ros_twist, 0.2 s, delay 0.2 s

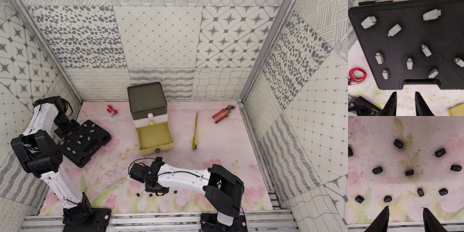R 127 -7 75, 14 0 -99, 1 -100 0, 47. L 328 444 134, -9 -2 -100, 81 -58 -6, 27. Camera -91 -79 908, 61 2 -79, 4 -100 1

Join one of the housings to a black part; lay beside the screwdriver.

right_twist: {linear: {x: 0.000, y: 0.000, z: 0.000}, angular: {x: 0.00, y: 0.00, z: 0.00}}
right_gripper: {position: 0.048}
left_twist: {linear: {x: 0.000, y: 0.000, z: -0.003}, angular: {x: 0.00, y: 0.00, z: 0.01}}
left_gripper: {position: 0.027}
